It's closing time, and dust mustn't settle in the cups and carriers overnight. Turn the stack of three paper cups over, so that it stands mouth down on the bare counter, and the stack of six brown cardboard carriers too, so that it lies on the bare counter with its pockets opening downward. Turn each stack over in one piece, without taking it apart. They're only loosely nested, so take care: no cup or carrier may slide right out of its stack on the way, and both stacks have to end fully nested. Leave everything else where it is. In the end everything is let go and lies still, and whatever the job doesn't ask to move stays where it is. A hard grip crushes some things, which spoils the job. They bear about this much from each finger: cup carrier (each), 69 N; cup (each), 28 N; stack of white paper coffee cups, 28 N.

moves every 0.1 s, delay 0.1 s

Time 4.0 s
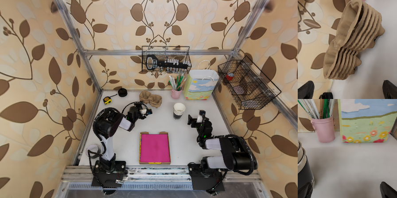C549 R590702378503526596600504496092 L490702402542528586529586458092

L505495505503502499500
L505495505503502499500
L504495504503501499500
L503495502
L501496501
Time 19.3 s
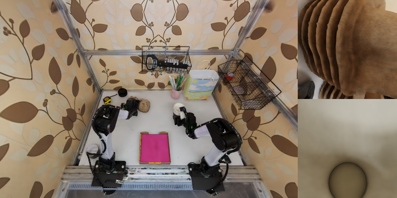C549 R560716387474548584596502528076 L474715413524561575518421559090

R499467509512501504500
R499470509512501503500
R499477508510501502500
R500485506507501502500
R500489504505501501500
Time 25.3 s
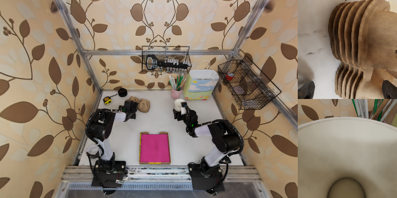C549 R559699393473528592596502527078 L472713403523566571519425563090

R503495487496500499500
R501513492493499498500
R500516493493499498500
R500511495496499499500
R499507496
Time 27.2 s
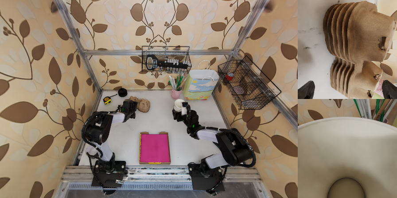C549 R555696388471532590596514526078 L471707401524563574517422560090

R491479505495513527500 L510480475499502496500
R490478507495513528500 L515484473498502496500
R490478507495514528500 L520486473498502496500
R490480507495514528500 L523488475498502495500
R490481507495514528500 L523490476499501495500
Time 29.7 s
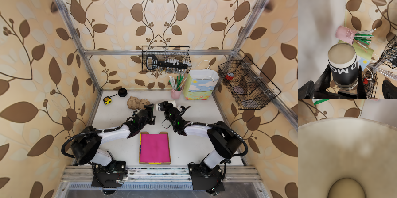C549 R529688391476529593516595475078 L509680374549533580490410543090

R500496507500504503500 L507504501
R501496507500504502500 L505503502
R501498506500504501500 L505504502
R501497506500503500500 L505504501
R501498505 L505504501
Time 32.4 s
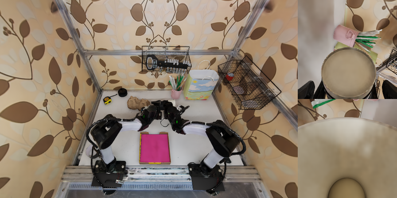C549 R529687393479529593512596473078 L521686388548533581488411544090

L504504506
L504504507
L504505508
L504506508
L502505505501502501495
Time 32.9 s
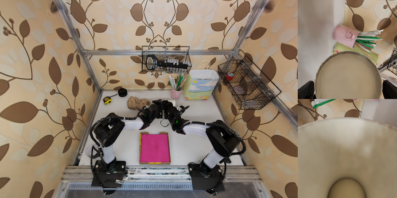C549 R529687393479529593512596473078 L523687390549533581488411543090

L501504503501502501495
L500503502500502501494
L499503501500502502494
L499504501500502502494
L499504500500502502494
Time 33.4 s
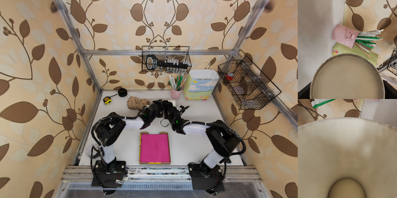C549 R529687393479529593512596473078 L524687391549532581487411543081

L499504500500501502494
L500504500500501501494
L500504499500500501494
L500502500500500501494
L499501500500500500494
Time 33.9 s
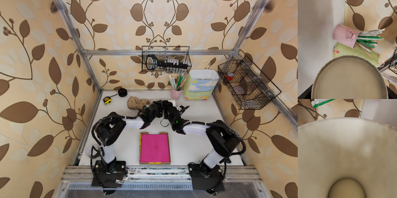C549 R529687393479529593512596474078 L524688392550533580489410543071

L499501500500500500494
L499501499500500500495
L499501499500500500495
L499501499500500500507
hold
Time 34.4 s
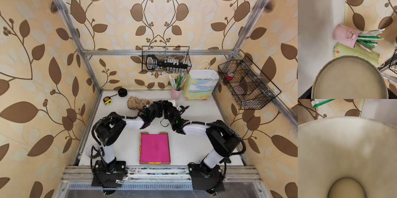C549 R529687393479529593512596474077 L524688392550533580489410543069

hold
hold
hold
R501500500500501501514
R501500500500501501514
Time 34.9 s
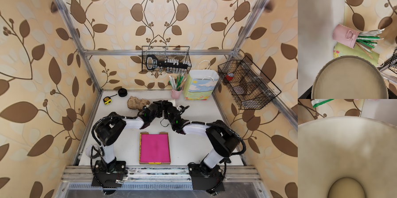C549 R528687393478528593512596474080 L524688392550532580489410543069

R501500500500501501509
hold
hold
hold
R501497485
R501493471500500500500
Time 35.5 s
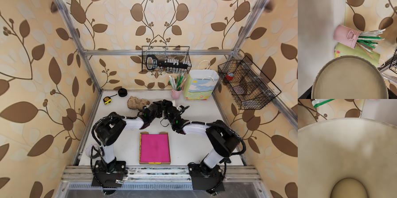C549 R528687393479528594511596474091 L524688391550533580489410543069

R501493468
R508494463499497499500
R516497462498496498500
R518500461497495498500
R524499465497490498460
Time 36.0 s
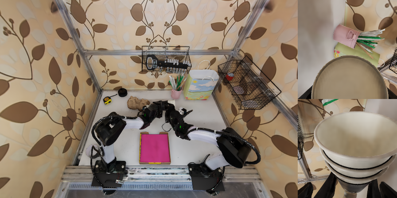C549 R530680381475524594509597477091 L524688391550532580489410543069

R529502471496486498460
R531508475495484497460
R533511484495481497460
R530515489495476497460 L501498501
R525518492494475496476 L501498501
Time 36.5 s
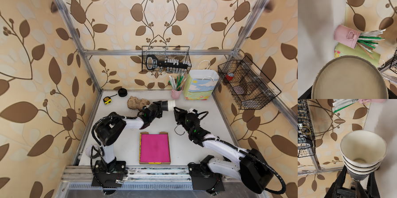C549 R545674374465521592506598480014 L524689391550533580490410543069

R511521499495473497495 L501498501
R497521505496472498500 L501497501
R491519510497474499500 L501497501
R491506508500479501500 L501497501
R486492508505484502500 L501497501
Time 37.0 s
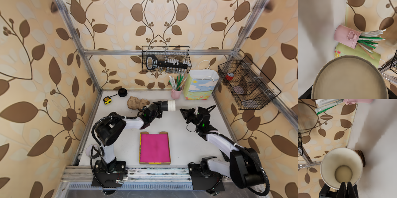C549 R556683379451530582512595472000 L523689391550533580490410543069

R485489508507488501500 L501497501
R486494509505491500500 L501498501
R489497508504494500500
R491496508504495500500
R492496507504496500500
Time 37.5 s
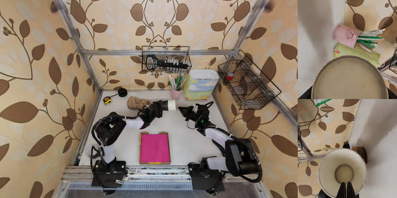C549 R553683383442528577513596475000 L524688392550533580489410543069

R491497507503496500500
R491497507503496500500
R491497505503496500500
R492497502503496500500
R493496499502496500500
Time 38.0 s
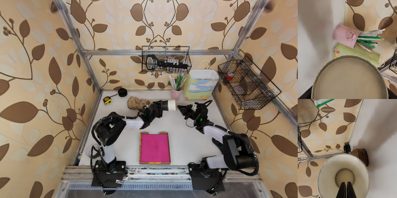C549 R552683386442527577513596476000 L524688392550533580489410543069

R494496499502496500500
R494497498502496500500
R494498498502496500500
R495499498501497499500
R496499499
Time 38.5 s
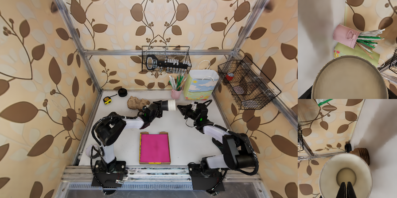C549 R551683386440525576513597478000 L524688392550533580489410543069

R497499499
R499501500
R500503499
R501503499
R501503499
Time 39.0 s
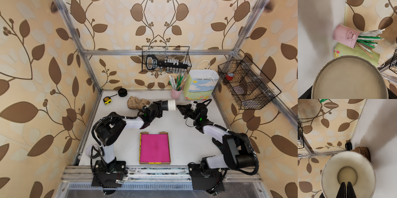C549 R550682386439525575514597480000 L524688392550533580489410543069

R501503499
R501502500
hold
hold
hold
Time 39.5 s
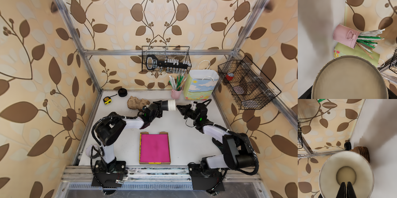C549 R550682386439526575514597478000 L524688392550533580489410543069

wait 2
R496501501
R491502501
R486503501
R486503502 L500500500501500502500
R492502503501501501500 L500500500503502506500
R498502502 L500500500505504509500
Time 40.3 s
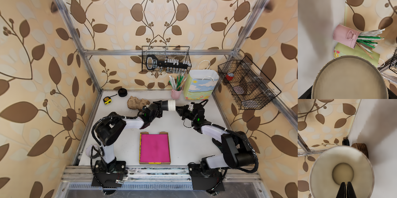C549 R546684385437528573516596477000 L524688392550533580490410543069

R499505498501499501500 L499499500508506515500
R499509495501497501500 L500500499510508519500
R499515493500495500500 L499500499512508522500
R498519491499493500500 L499500499513509524500
R497518490500492500500 L499501498513510524500
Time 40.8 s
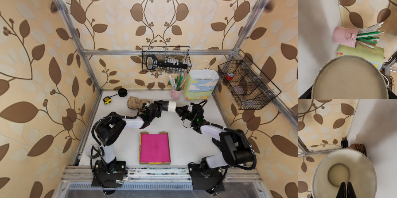C549 R546688385437529572516596476000 L523687392550532581509406532069

R497517490500492499500 L499500498513510525500
R496518491501492499500 L500500498513510525500
R495518492501492499500 L499499498513510525500
R494519492501492500500 L499499498513510525500
R494518492501493500500 L499500497513510525500
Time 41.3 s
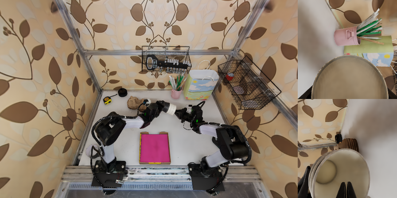C549 R545695383432532566520595475000 L523687393550532580537408514069

R494517493501493500500 L499499497513510525500
R493517495502493499500 L499498497513510525500
R491517496502493499500 L499497498513510525500
R490517496502493499500 L498497498513510525500
R490517498501493499500 L498495498514510525500
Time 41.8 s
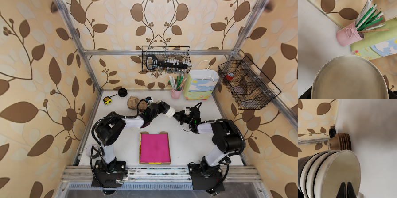C549 R543702382428534561523594474000 L524687393550534579560420496069

R487516499502493499500 L498495498514510525500
R484514501502493499500 L498494498514510524500
R483511503503493500500 L498493498514510524500
R482509505503493500500 L498492498514510524500
R481510505503493500500 L498491498514510524500
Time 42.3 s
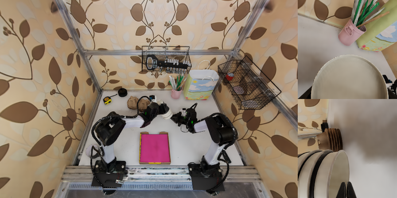C549 R539711382425538554527592473000 L524687393550536579579443476069

R480510505503493499500 L498491498514510523500
R479511506502493499500 L498490498515510523500
R479511507502493499500 L498490498514510523500
R479511508501493499500 L498490498514509522500
R480510507501494500500 L497491498512508520500
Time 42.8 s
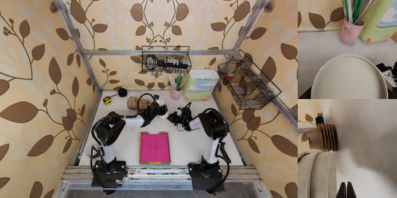C549 R532717385422539549531592475000 L524687393550537578587472458069

R481509506501494500500 L496492497511507518500
R484507504500495500500 L496493497508506514500
R487504503501495500500 L497492497506504511500
R494507499499496497500 L497497497504503507500
R499512496497497493500 L497504497502502504500
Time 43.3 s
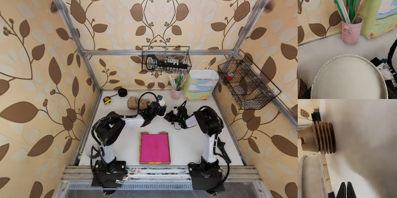C549 R526720388420541544534591477000 L524686394549537579586497449069

R504515492495498490500 L497510497
R508517490493499488500 L497516496
R513513488493499488500 L497522496
R515505489494500489500 L497528496
R516497491497500492500 L497529496
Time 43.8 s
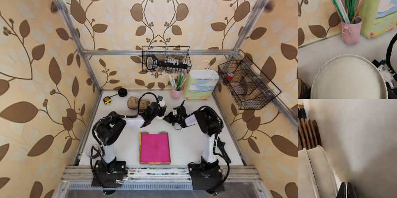C549 R528726386424552539544585472000 L524688394549536579585500448069

R516496491498500495500 L497527496
R517494492 L497524496
R519493491 L497521496
R520490488 L497517496
R521489485 L497515496
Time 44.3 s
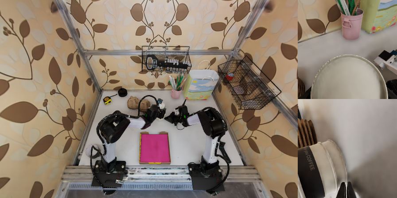C549 R533725384427557538549582471000 L524695394549536579585500448069

R522485482 L497512496499500500522
R523483480 L497512495499500500522
R523479479 L497512495498500501513
R524477478 L496513495
R523477477497498500540 L491508488
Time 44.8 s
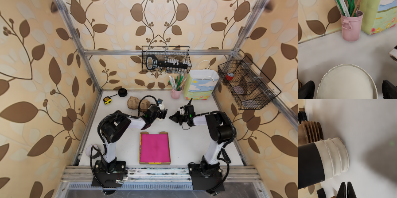C549 R541717382428556540549583473000 L524694394549535580585499448090

R522477475496498500540 L487502482
R520478474495498501540 L482489473
R519477475495498501540 L481469469
R518475477496498501540 L481456465
R517472479496498501526 L478457464
